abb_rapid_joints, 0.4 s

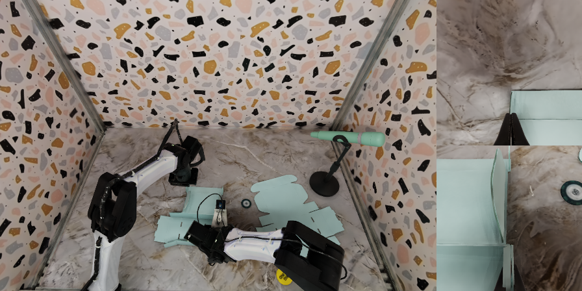R joints 65 106 56 -22 37 62, 248 -24 25, 66 -4 -75, -6 -100 0, 5. L joints -27 126 101 -58 -5 -22, 409 114 51, 16 1 -99, -7 -100 -2, 0. Camera -74 -29 859, 65 2 -76, 2 -100 -1
T_ROB_R: MoveAbsJ [64.6,106.0,56.4,-22.3,36.7,61.7], vmax, fine, tool0;
T_ROB_R: g_MoveTo 4.7;
T_ROB_L: MoveAbsJ [-26.8,125.5,101.1,-58.3,-4.9,-22.1], vmax, fine, tool0;
T_ROB_L: g_MoveTo 0.0;

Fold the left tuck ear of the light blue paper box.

T_ROB_R: g_MoveTo 0.0;
T_ROB_L: MoveAbsJ [-27.4,126.1,100.1,-54.8,-6.6,-22.9], vmax, fine, tool0;
